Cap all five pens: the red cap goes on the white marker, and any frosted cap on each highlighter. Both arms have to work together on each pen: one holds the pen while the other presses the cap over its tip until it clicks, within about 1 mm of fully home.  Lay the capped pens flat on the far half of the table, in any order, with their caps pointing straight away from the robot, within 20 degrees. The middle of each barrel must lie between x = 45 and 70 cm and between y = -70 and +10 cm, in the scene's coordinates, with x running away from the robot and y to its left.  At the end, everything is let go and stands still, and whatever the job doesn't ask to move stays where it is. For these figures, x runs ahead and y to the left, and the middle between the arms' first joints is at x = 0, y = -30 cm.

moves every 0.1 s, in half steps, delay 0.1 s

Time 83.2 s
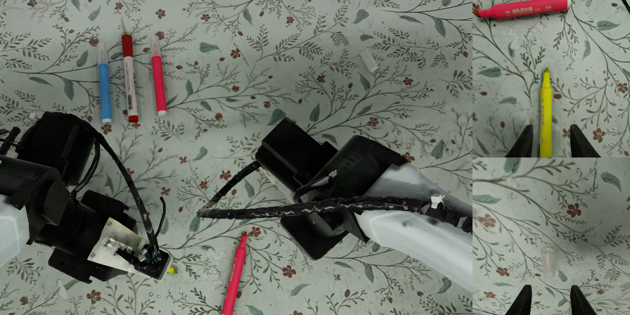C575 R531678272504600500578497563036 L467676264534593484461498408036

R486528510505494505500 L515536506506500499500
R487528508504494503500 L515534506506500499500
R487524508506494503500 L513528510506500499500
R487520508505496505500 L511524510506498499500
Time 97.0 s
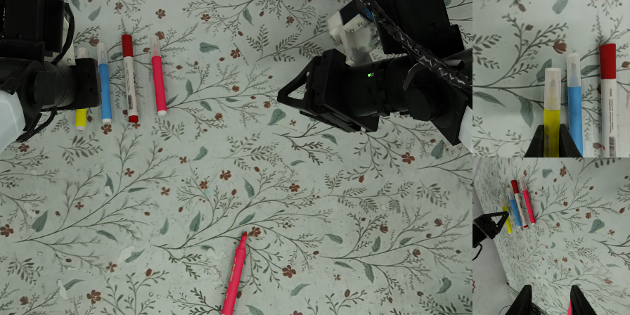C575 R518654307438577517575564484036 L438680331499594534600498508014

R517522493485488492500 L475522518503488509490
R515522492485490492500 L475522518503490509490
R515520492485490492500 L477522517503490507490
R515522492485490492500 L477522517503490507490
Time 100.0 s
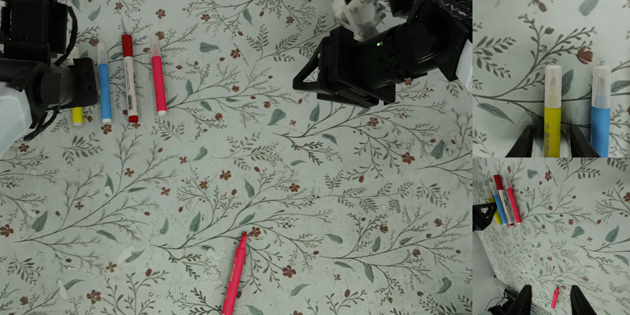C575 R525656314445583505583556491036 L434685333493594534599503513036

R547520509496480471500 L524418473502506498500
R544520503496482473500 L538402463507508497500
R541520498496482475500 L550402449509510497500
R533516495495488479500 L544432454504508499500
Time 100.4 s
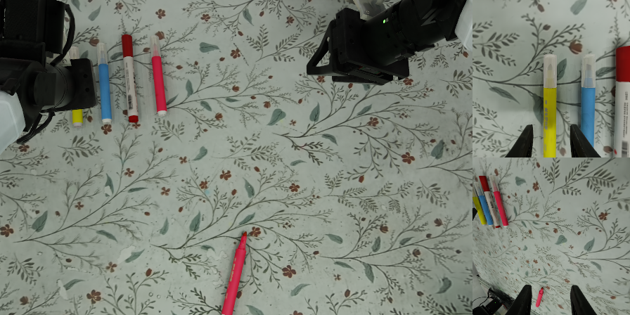C575 R530657319453588502588547499036 L438675328494593536599503510036

R533516497495488479500 L541458446500506498500
R535516499495488479500 L540472439498506500500
R536516506497488477500 L546472426496506499500
R532516501497490481500 L538464449
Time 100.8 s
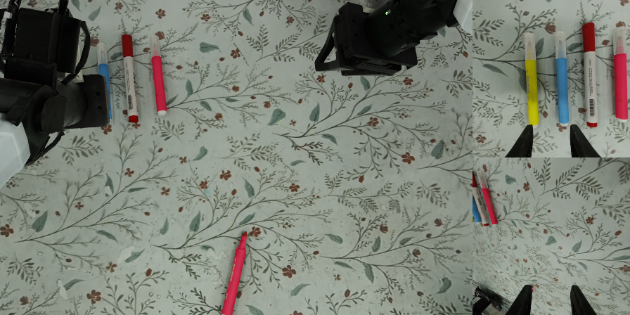C575 R533658322458591500591542504036 L445671318496594534600502506036

R533516499495490479500 L540460452504504499500
R535516499495490479500 L539466445504502501500
R536516506497488477500 L543472430502504500500
R533516499497490481500 L536472449
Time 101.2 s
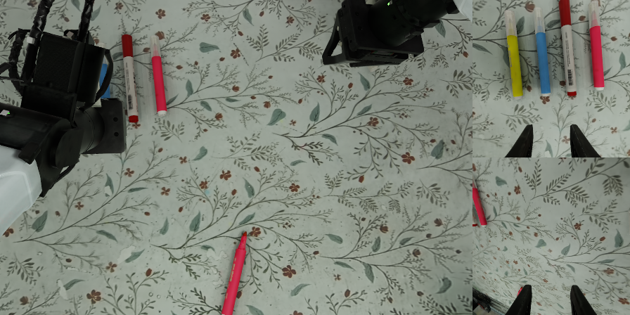C575 R536658325464593500593536509036 L452668309498594534600502502036

R533516499495490481500 L538472449504502501500
R535514499495490479500 L537476445502502500500
R536516506497488477500 L541480429502502502500
R533516499497490481500 L533480444
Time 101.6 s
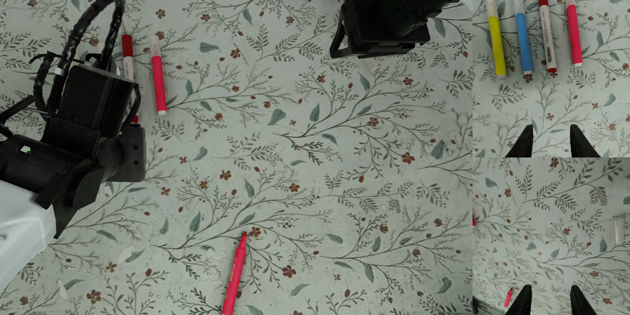C575 R539659328469595500594530515036 L460665300499594535600502498036

R533516497495490479500 L533480444502502500500
R535516499495490479500 L533484442502500500500
R536516506497490477500 L539486431500502502500
R533516499497492481500 L533486444
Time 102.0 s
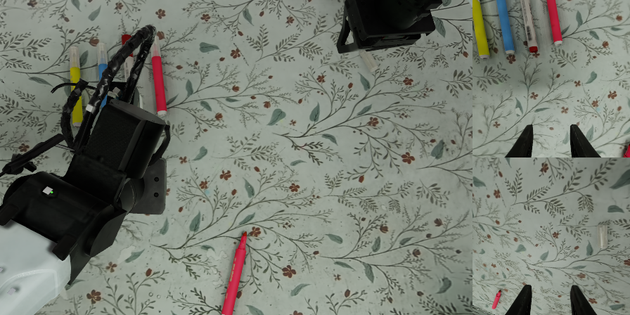C575 R542660331475597501595524520036 L467664291501593536600501494036

R535516497495492479500 L533484444502500502500
R535516499497490479500 L532488440502500502500
R536516504497488477500 L533490428499500504500
R533516497497490481500 L527490443
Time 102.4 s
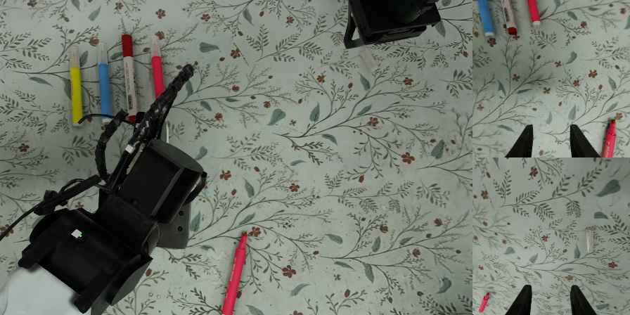C575 R545661333481598502595518524036 L475663281503593536599501489036

R533518499497490479500 L527490445500500502500
R535518499497490479500 L528494440500500502500
R536520506497490477500 L535494429501502504500
R530518501497492479500 L527492443
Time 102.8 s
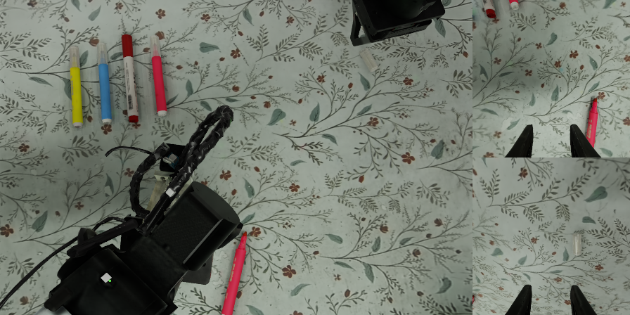C575 R548662336486599503595512530036 L483662272505593536599501485036

R531518499497492479500 L526494447501500504500
R531520497497490479500 L525498445501498504500
R532522501499490478500 L532500436501500504500
R528522500497492479500 L527500445
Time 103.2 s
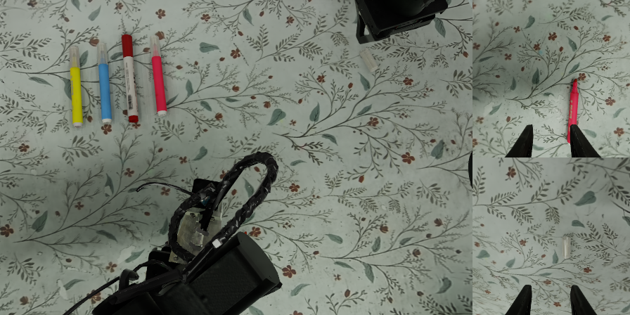C575 R551664337492600504594506534036 L491662262506593536598501481036

R524522500495492481500 L521510459499500504500
R520522499493494483500 L517518470501500504500
R519522495491494482500 L518524473501502506500
R518518487490496484500 L513524480501502506500
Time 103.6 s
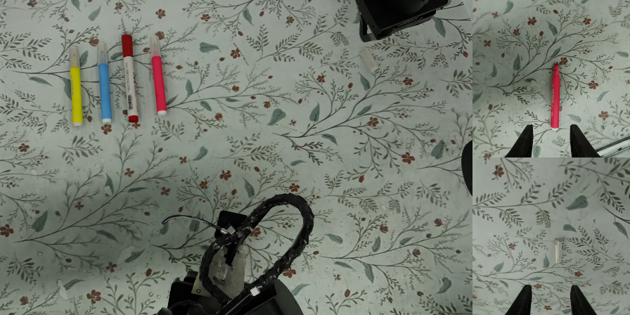C575 R553666340497600505593501537036 L496663256508593536597500478036

R517522482490498486500 L507530497
R515526480492498489500 L500530512501496504500
R513532482491500491500 L498532516501496504500
R513534482491500491500 L499530518501496504500
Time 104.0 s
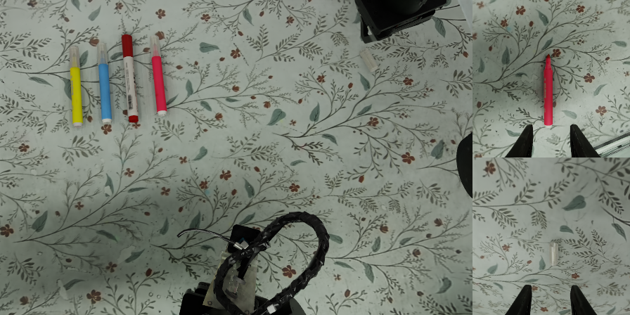C575 R554669339499600502593500538036 L497667254508593535597500476036

R512522490497500491500 L497526518
R510520489497500491500 L498524516
R510518487497500491500 L498524516
R510514489499500494500 L496526514
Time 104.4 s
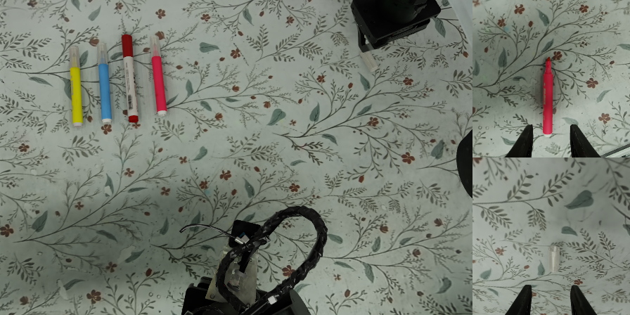C575 R554673339499600501593500538036 L498669256508593535598500478036

R510508489499500494500 L496520512
R510500487499500494500 L495516509501500506500
R508490489499500494500 L495510507501502506500
R510490487499500494500 L495510507501502506500
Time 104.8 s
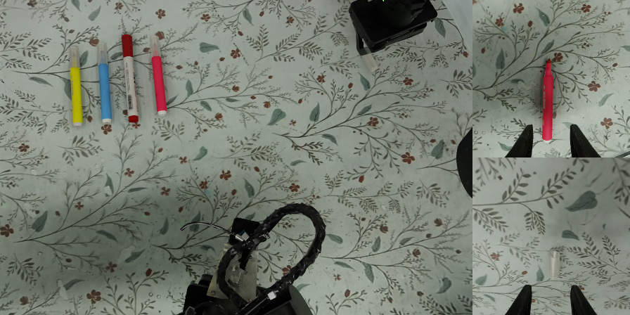C575 R554675339499600501593500538036 L498671257508593535598500478036

R510490485499500494500 L493510507501500506500
R508490485499500494500 L493510507501500506500
R508488487499500494500 L493508505
R507480495 L495504503
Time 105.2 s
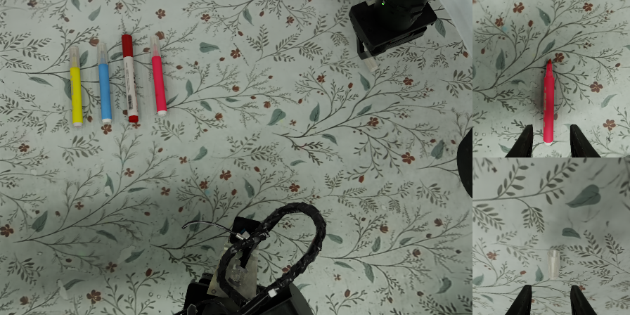C575 R555677338501600499593499538036 L498672257507593535598502478036

R505480497
R503488496
R501496496
hold
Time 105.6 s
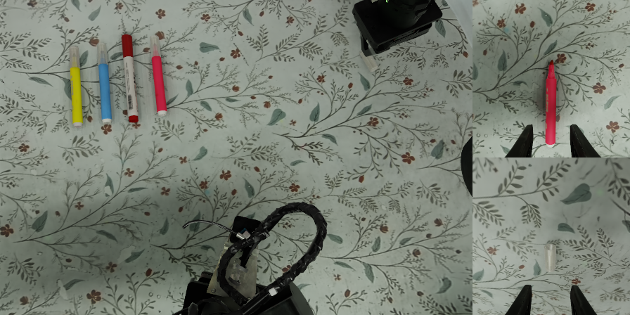C575 R555674338502600501593498538036 L497672258506593536597502478036

hold
hold
R498504502
R498504502
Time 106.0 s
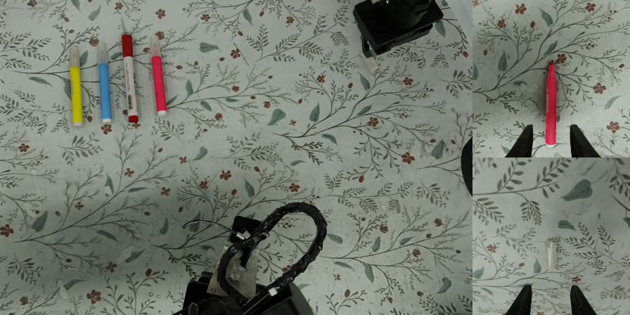C575 R555674337502600500593498538036 L497672258506593536597503478036

R498504502
R498502502
R498504502
R498502502
R498502502
R498502502
R498504502
R498504502
R498504500
R500520498 L502514510
R501540496498498500500 L505530523
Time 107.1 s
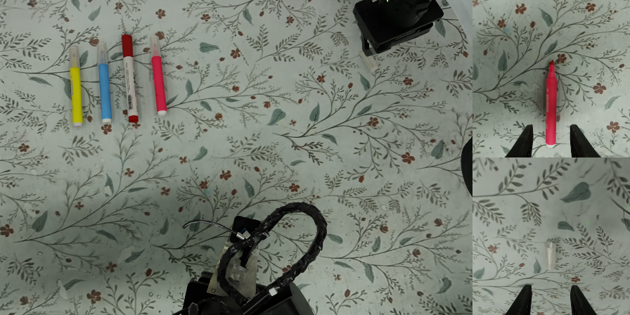C575 R555673338502600501593497538036 L497672258505593536597503478036

R501552494 L508540528
R501550494 L510538526
R498540500 L513530520503504494500
R498530502504496501500 L514524516503504494500
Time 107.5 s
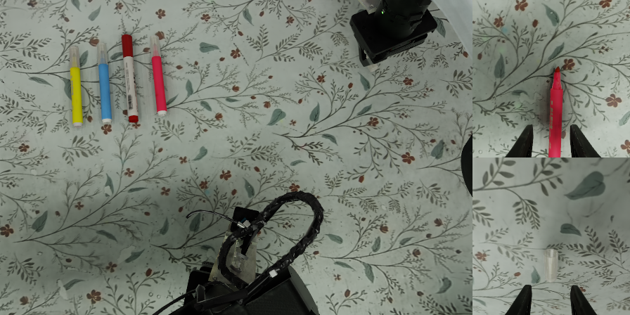C575 R556681336503600499593498538036 L497679261503593535598505479036

R498524502504496501500 L512522514501504494500
R498520502 L512520512501504494500
R498512500 L509514507501504494500
R498512500 L510516504
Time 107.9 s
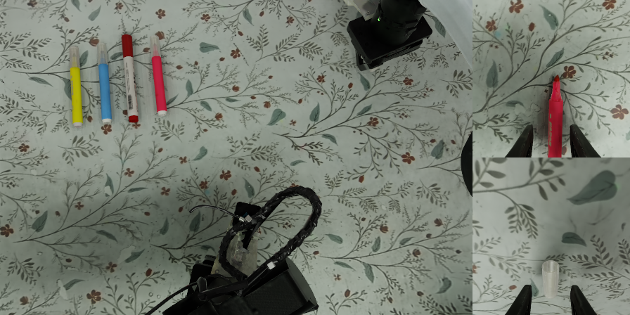C575 R556684337502600500592498538036 L497682264504593536598504479036

R501516496 L510518504
R501518494 L508520503
R501516494 L506516501
R501510494 L506508501
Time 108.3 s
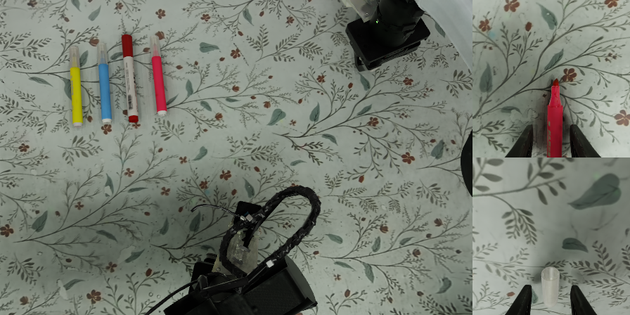C575 R556686337502600500592498538036 L498684264504593537598504478036

R501506496 L508504499
R501506494 L506504499
R501506494 L506504499
R501504494 L506504499
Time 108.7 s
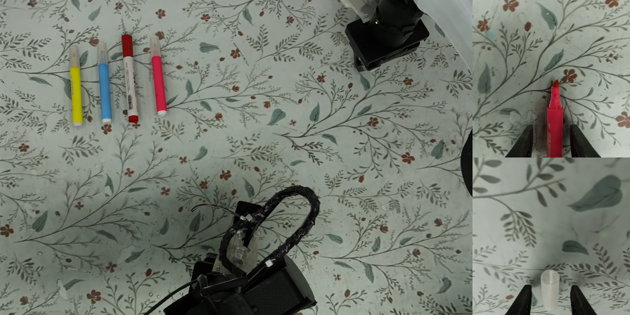C575 R555686337502600501592498538036 L498684264505593537597504478036

R501502494 L505504497
L503504496
L503502496
R500496500
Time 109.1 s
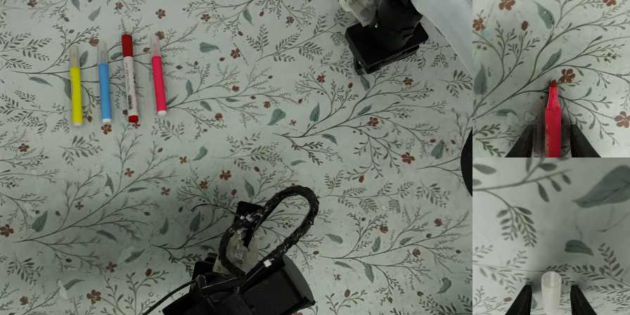C575 R556687336502600500592498539036 L498685264506593536597502477036

R500496500
R500496500
R500496500
R500496500
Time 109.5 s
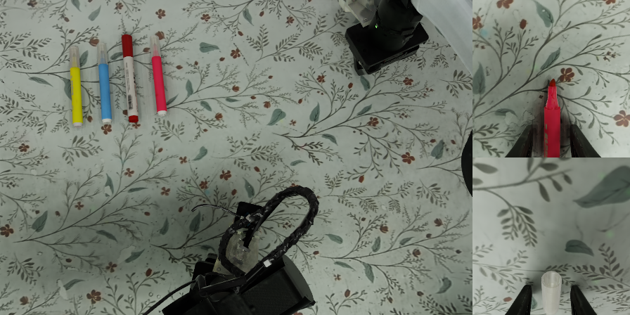C575 R556687336502600500592498539036 L499685264506593536597502477036

R500496500
R500496500
R500496500
R500496502
R500496502
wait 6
R500498500500500500464 L500500502500500500464
R500496502500500500464 L500500502500500500464
R500496502502500500485 L500500500500500500485
R500498502502500500487 L500500502500500500487
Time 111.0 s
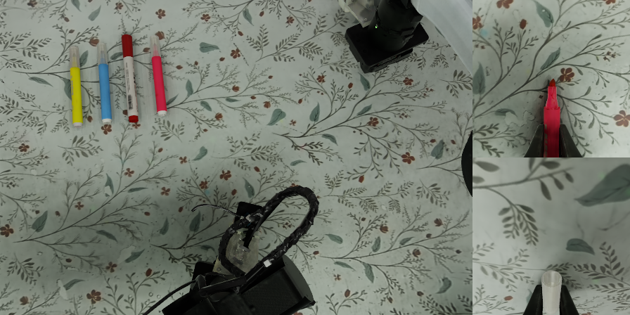C575 R556687336503600500592498540014 L499685264506593536597502477014

R500498502502500500487 L500500502500500500487
R500500502500500500487 L500500500500500500487
R498486500503492496490 L500492502
R496472499503486494490 L500486502
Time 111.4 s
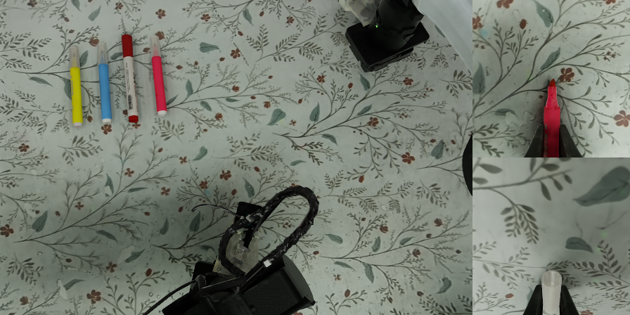C575 R556686336503600500592497540014 L499685264506593536597502477014

R486454496508472489490 L500472502498502498490
R481442493511460483490 L495460503499502494490
R475444490513454482490 L491450505497502491490
R474454486513450480490 L491438507498504488490
